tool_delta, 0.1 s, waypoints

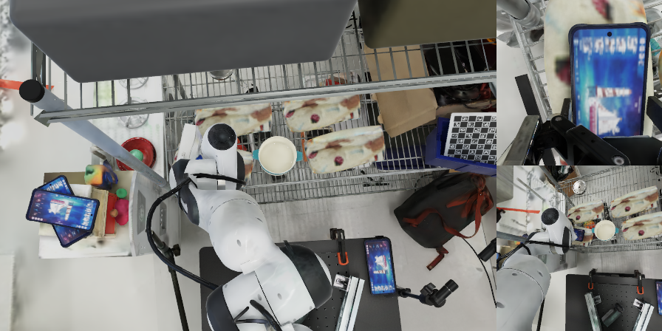R -122 1251 256, -18 98 3, 17 0 99, 84. Camera 1311, 0 98 19, 100 0 0

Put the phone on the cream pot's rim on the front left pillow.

R500499498501500500504
